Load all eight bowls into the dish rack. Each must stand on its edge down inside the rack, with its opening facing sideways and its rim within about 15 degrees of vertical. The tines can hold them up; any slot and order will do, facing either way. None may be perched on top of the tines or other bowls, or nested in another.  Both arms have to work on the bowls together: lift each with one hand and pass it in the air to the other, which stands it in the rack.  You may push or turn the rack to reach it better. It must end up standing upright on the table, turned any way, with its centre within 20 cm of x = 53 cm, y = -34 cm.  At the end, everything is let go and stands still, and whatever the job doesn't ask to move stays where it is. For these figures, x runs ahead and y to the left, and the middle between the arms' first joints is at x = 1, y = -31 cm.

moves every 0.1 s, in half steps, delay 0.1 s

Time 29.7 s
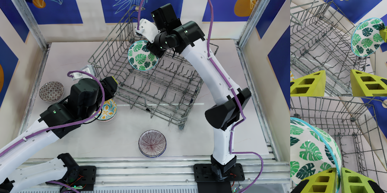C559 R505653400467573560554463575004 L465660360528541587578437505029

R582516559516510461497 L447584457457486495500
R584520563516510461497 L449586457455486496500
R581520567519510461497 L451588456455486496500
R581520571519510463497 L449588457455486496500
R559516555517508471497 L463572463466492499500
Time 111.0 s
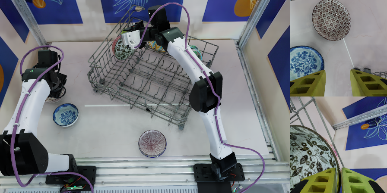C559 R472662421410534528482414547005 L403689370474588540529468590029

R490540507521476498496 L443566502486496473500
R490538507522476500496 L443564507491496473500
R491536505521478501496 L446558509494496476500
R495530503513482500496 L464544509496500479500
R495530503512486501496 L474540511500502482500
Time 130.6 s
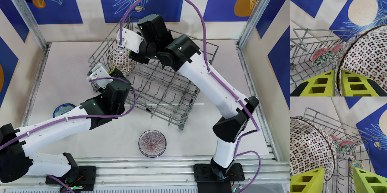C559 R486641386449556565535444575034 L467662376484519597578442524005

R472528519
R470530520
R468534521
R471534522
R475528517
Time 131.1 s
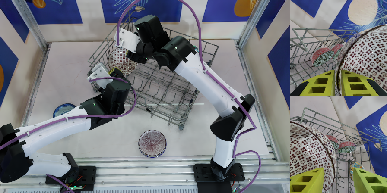C559 R484643388449556565535444575034 L467662376484519597578442524005

R478522514
R481518512
R480518510
R480520510
R480520510501498497492
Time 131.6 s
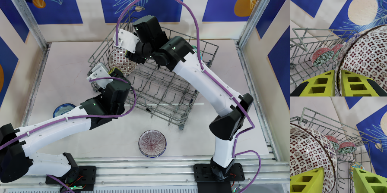C559 R483644389449556565535444575034 L467662376484519597578442524005

R484518508501498497492
R488510504501498497495
R494502501
hold
hold
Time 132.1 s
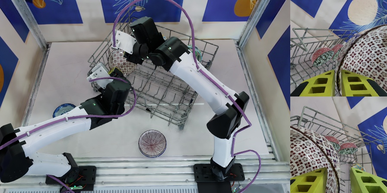C559 R481646390449557565533443575026 L467662376484519597578442524005

R500496500501500502494
R500496500501502502494
R500496500
hold
hold
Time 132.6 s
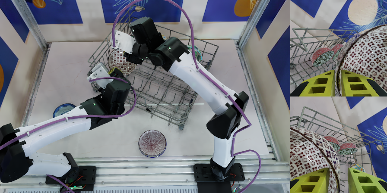C559 R481646390449556565533443575021 L467662376484519597578442524005

hold
R502498499500500500479
R501498497500500500479
R502498499500500500494
R502498499499500503495
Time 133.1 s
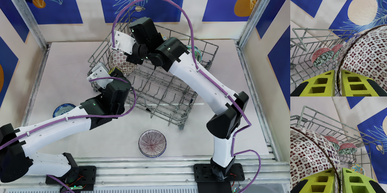C559 R481646390450557565532442575006 L467662376484519597578442524005

R502498499499500503495
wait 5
L500500500500500500520
L500500500500500500520
R499496498 L500502500500500500516
R499488498 L497508499
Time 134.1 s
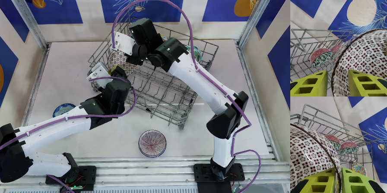C559 R481648390450558565532443576005 L467661376484518597577441524024

R500486500 L497508499
R500486500 L497510499
R500490509 L500504478
R498492519 L502498456
R507500539504506495496 L507504429488510506500
R518508562507514487496 L507510413479520506500
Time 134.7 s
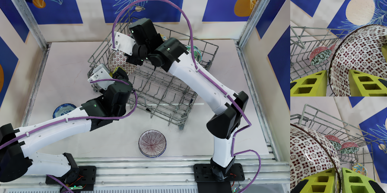C559 R481648390450558565533444576005 L470661373486518597578441522025

R516512557507514487496 L496510435479516508500
R532530558508518476496 L494524445471520510500
R544538556509522469496 L502546447464526514500
R552538563510526463496 L514558439455532514505
R562538569512528462496 L519562432451536514505
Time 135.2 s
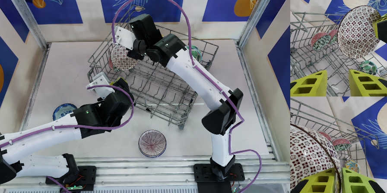C559 R484648399458557571536439570005 L473662361499530595581444518026

R567538569511530461496 L517566431447534511500
R571538569511530461496 L515572427444532513500
R570538567513532460496 L513574424441528512500
R572540567512532458496 L514574421441526512500
R572538567513532460496 L516580420437524514500
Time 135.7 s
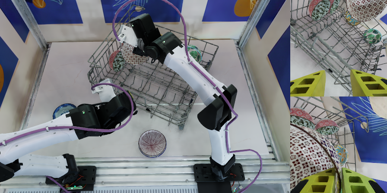C559 R494654409480557579535429561005 L478671350516555582585451516029

R573538568513532460496 L515588419437522517500
R574538570516532461496 L514586417436518515500
R574540570515532459496 L515582414436516515500
R572546567515532459496 L515580414435514513500
R571554565512534458496 L515580414435512513500
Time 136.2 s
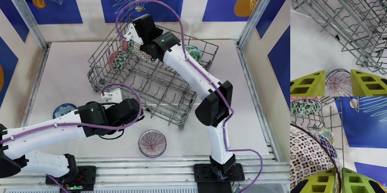C559 R505658420502552585531419549005 L485683338522580556589460521029

R571560560510534459496 L513580415435508513500
R566556554509532460496 L509572421438506511500
R558548543507528465496 L505558430449504510500
R550542533504524469496 L500548442457504508500
R542540526504520473496 L496544453464502509500
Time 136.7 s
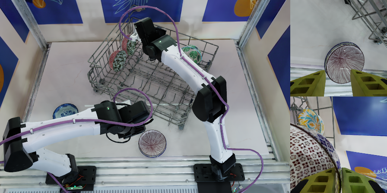C559 R514665428522545586525412540005 L490695327523593528591470527029

R538540521503518474496 L493542459469502509500
R534542519501516475496 L490540463473500509500
R531540518500516478496 L485538467476500510500
R531540516498516479496 L485540470479500511500
R530540514498516479496 L484542472480500513500
